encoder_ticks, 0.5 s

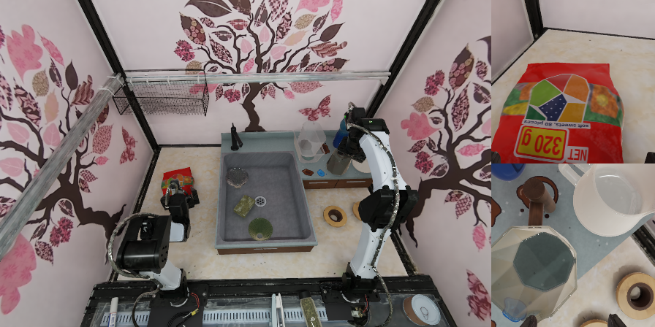R joints -3 116 128 -81 18 31, 442 -376 243, 31 -32 -89, -62 -79 7, 49. L joints 0 92 20 52 -15 -4, 384 354 86, 90 29 -32, 29 -96 -4, 95. Camera -126 62 885, 64 -1 -77, -2 -100 -1
2018,3370,3499,1124,2252,2404,49,2053,3093,2279,2638,1874,2004,95

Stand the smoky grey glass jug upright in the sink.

2009,3362,3474,1169,2266,2399,50,2053,3093,2279,2638,1874,2004,95
